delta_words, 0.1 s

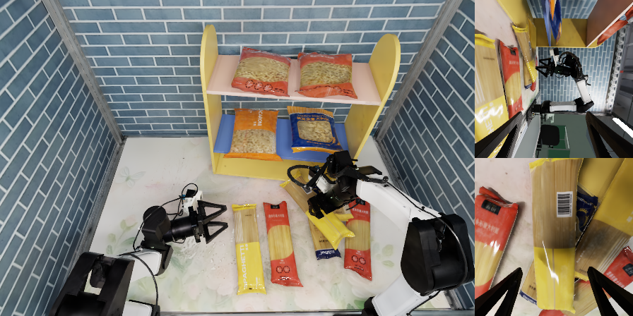R 281 795 457, -13 97 22, 88 1 47, 91. L -46 702 366, 96 1 28, 0 -100 3, 92. Camera 882, 0 77 64, 100 1 0

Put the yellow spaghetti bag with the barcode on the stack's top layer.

R left 1 down 37 away 5 cw 1 tipright 1 open 1 L right 0 tipaway 0 open 1
